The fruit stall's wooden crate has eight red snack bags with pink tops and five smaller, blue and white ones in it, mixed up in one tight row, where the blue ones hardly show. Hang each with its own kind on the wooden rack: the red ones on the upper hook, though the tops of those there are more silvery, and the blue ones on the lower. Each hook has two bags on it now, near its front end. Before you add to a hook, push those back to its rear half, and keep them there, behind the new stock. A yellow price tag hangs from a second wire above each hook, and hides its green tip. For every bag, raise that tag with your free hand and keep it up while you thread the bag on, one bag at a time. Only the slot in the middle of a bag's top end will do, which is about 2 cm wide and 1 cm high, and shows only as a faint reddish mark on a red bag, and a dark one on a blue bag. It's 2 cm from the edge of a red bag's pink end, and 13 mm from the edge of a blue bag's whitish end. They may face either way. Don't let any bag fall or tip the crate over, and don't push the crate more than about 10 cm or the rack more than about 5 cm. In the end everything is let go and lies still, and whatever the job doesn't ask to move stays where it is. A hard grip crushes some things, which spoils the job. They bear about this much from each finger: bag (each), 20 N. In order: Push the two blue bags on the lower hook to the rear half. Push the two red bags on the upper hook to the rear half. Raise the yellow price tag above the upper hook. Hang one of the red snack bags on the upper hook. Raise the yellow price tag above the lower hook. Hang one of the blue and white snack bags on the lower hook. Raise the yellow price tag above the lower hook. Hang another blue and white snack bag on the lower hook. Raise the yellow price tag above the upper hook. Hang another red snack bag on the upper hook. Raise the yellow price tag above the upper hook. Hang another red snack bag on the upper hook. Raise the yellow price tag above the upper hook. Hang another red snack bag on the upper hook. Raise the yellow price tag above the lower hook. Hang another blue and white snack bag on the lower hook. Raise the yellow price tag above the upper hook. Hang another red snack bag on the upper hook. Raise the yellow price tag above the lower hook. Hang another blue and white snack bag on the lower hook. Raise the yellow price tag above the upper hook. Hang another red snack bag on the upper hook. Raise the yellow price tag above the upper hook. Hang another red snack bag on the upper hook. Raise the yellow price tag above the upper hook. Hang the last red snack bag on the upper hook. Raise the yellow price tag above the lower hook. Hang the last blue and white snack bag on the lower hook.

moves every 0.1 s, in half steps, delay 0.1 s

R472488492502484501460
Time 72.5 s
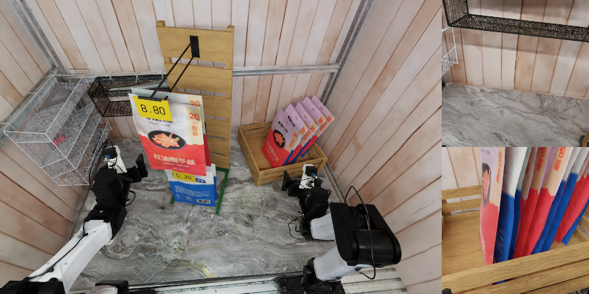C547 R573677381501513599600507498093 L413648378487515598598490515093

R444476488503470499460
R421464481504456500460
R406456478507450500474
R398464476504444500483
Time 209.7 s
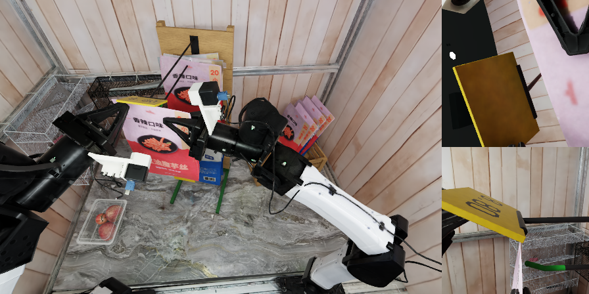C547 R468570340406481527527501596003 L454557336555478580478589539002

R508496510
R508494510502504501500
R507496511
R507498511500504500500
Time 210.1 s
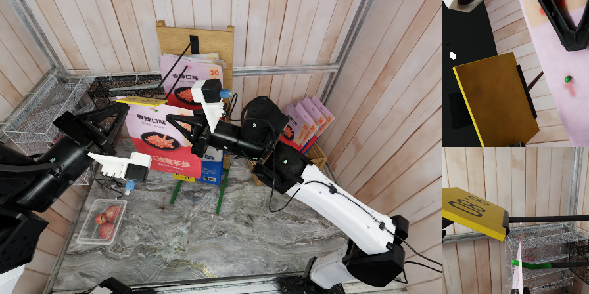C547 R470570343406481529529501596003 L454557336555478580478589539002

R507500511
R506502513500504500500
R506504513
R504504512500504500500
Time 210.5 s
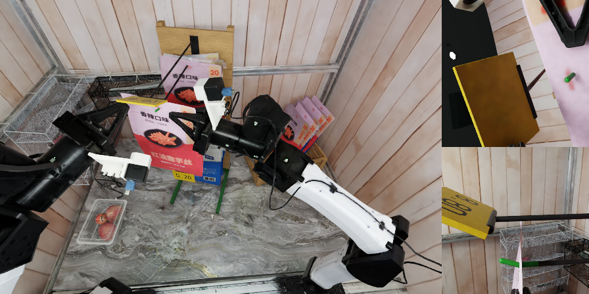C547 R471570345407481531531502595003 L454557336555478580478589539002

R503502507
R502498501
R503496499
R503494499
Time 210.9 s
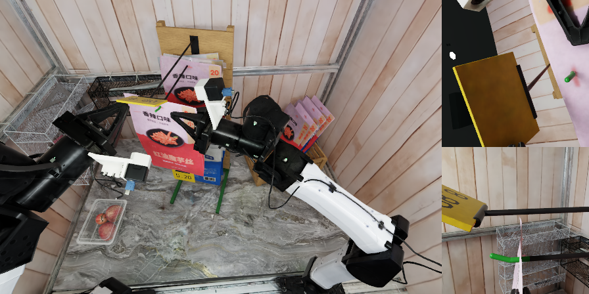C547 R471571346407481532533502594003 L454557336555478580478589539002

R503494499
R503494499
R503494499
R501496498
R501496498
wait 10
R507498520502492501500 L500504500502498492500
R513498540502486501500 L499510502505498484500
R515498560502484504500 L501518505505496480500
R511500563502482504500 L498508503510496476500
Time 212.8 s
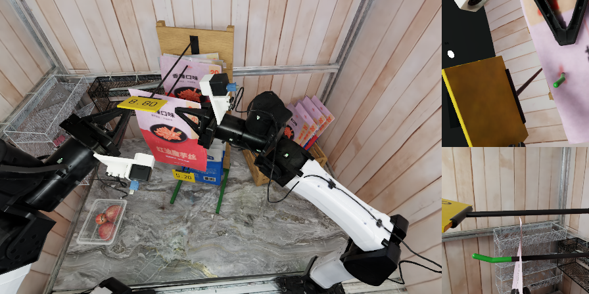C547 R474571352407481532532501595003 L454560338554478581479590538002

R507500558501482505500 L494494499515496472500
R508498556501486505500 L489490498516494470500
R511498563501492505500 L493490500517494468500
R513500568501494505500 L495492501517496468500
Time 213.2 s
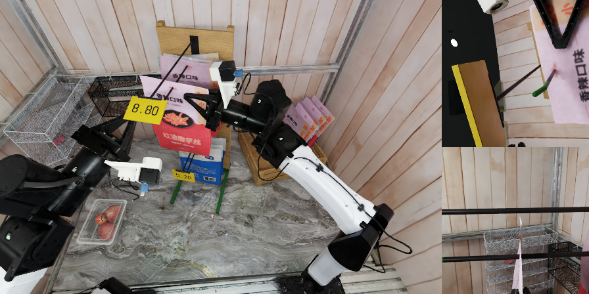C547 R476571365407478529530501595003 L455564339551470581487590541002

R513498571500496507500 L494496506518494469500
R514502574499498506500 L492496509517494471500
R514504574499500506500 L494498510520494470500
R514502574 L496498511520494470500
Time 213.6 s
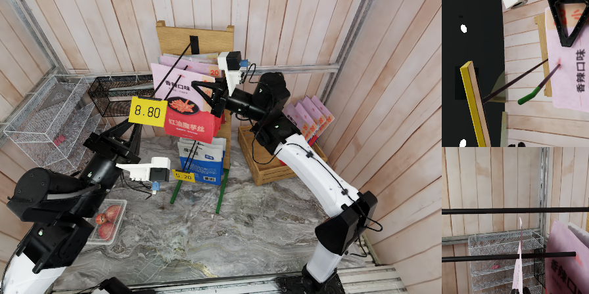C547 R480571378408474531532501595003 L456568341545460580497589546002

R509500547500498504517 L497502512521496473500
R503500523499496502517 L496504511521496473500
R495508504496496500510 L495510509519496476500
R487532511485496493500 L496518507515496479500
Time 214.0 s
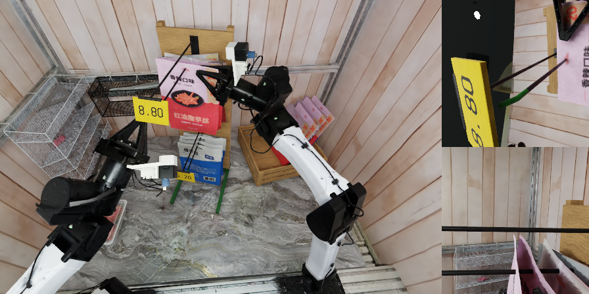C547 R483566384411466530534495594019 L456571344539450577504585553002

R511550509478496489500 L495522501512498484500
R540556508475496487500 L494522494510498487500
R562554498478496487500 L494524494506500490500
R579540489480496490500 L495514492504500493500
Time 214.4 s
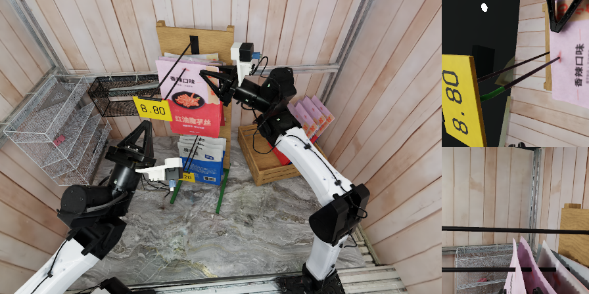C547 R487567385411467530534496594019 L456577346535445576508582556002

R579532477484496492500 L495502492503500495500
R572534478484496492500 L495494490503500495500
R565556492481504493500 L495496492
R561576506476512493500 L498500496
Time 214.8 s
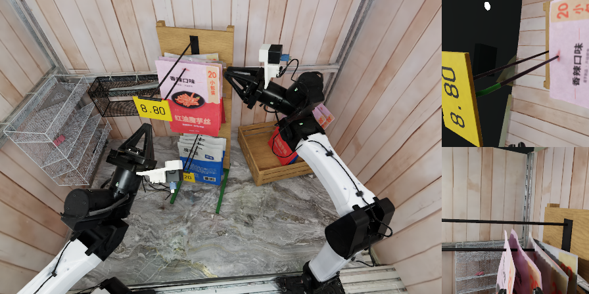C547 R503567381412466533536495593019 L456578346534443575509581558002

R552586515474516494500
R551590524473522495500 L500504500
R555590528474530496500 L500504500
R556590531476534497500
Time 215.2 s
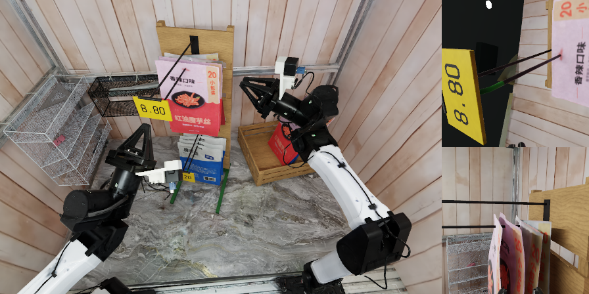C547 R512574380415468541544498590019 L456578345534442574510581558002

R563590535478538498500
R565592536478538498500
R565592536478538498500
R566594537476540497500
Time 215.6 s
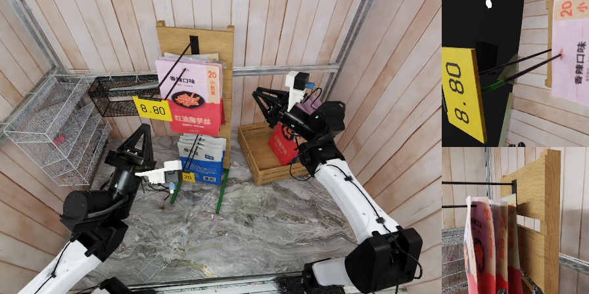C547 R522583382424469557559503581019 L456578345533442575510581558002

R567596536478540498500
R566596535479540497500
R568598534479540497500
R569600532479540497500
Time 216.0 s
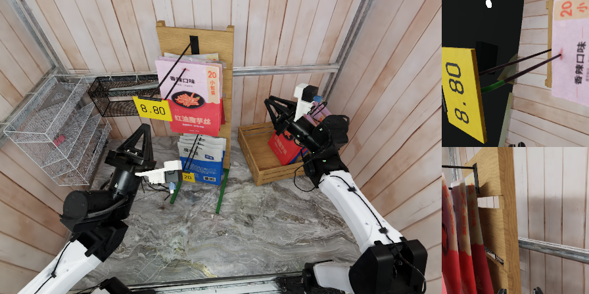C547 R532592385436471571573507569019 L456578345533442575510581558002

R569598529478538498500
R569598529478540498500
R571598529478540498500
R570598528479540497500
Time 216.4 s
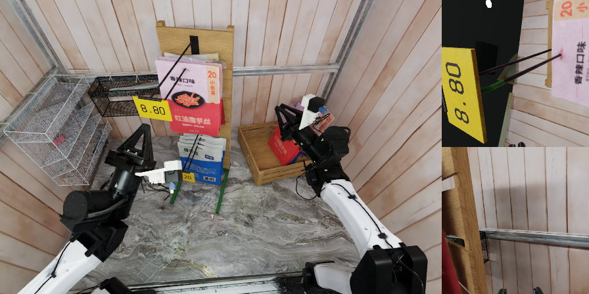C547 R542601388450473583584510554019 L456578345533442575510581558002

R573600525479540497500
R574602524478540498500
R571598522478538498500
R572600520478540498500
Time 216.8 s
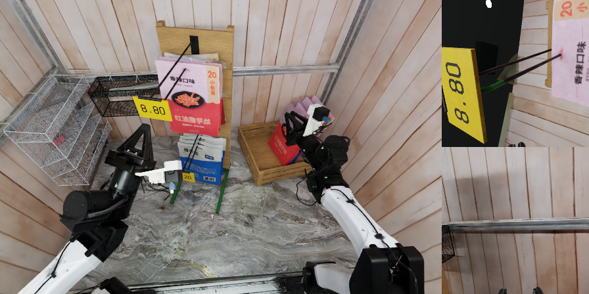C547 R553610391467477592592513536019 L456578345533442575510581558002

R574600521479540497500
R572602520478538498500
R573608523478538498500
R572616527476538497500
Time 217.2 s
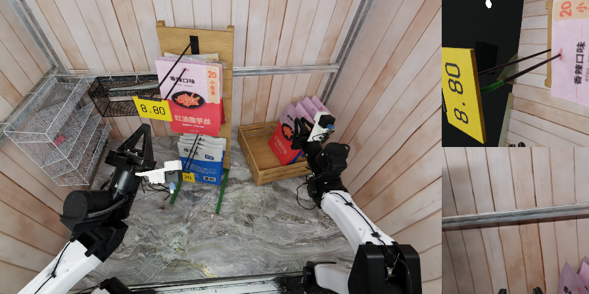C547 R564617393485478596597514519019 L456578345534443575510581558002

R568620527475536499500
R565622527477534500500
R565618525481530500500
R558612523482526499500
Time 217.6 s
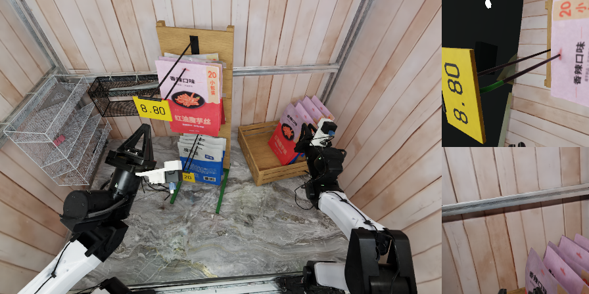C547 R573627396501481598599516502019 L456578345534443575510581558002

R551608524485520498500
R540596519489516498500
R532588517489512498500
R525582513488510500500
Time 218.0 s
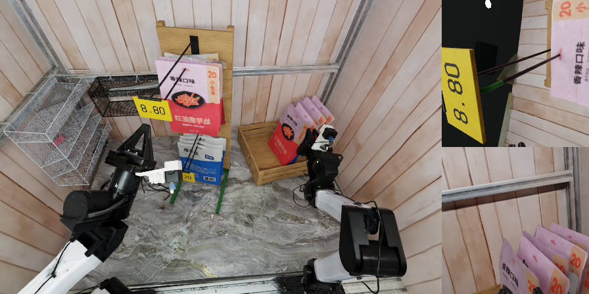C547 R581637400511481598598517492019 L456578345534443575510581558002

R520570510488508500500
R515566514487506499500
R510564518484504500500
R508564521481502500500
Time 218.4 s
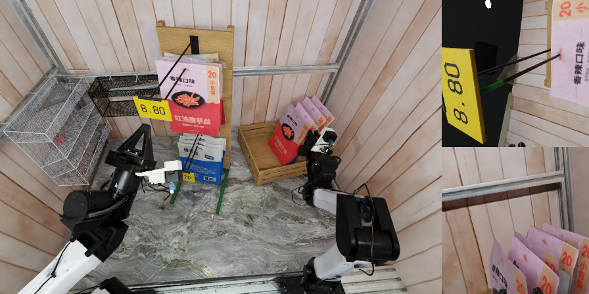C547 R584640402515478596598517489019 L456578345534443575510581558002

R507558523481502500500
R509550524482502499500
R508550526482502499500
R507552523482502499500
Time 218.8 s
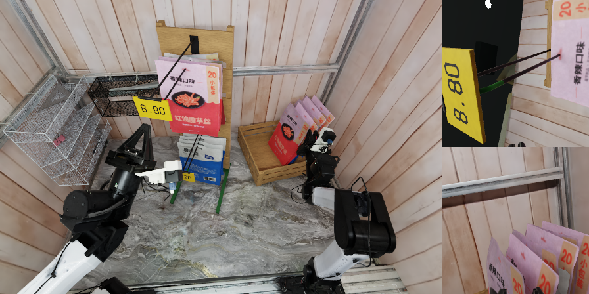C547 R584641404515478596598517488019 L456578345534443575510581558002

R504554516481502500500
R504554512481502500500
R504552509481502500500
R503552511481500500500
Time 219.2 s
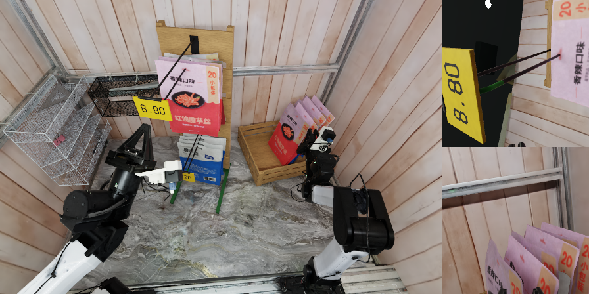C547 R585641405516478596598517488019 L456578345534443575510581558002

R503554511479500499500
R503550511481500500500
R500540507484500500500
R500528504488500500500
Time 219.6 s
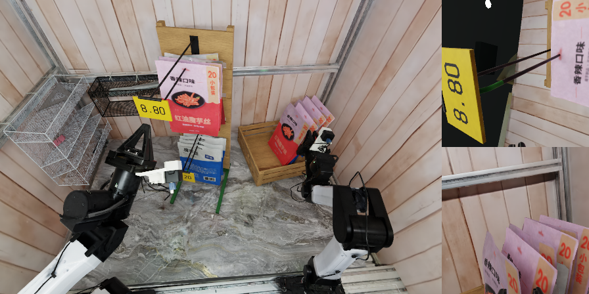C547 R585646406516483597598517487019 L456578345534443575510581558002

R499518502492500498500
R500510500
R500504500
hold
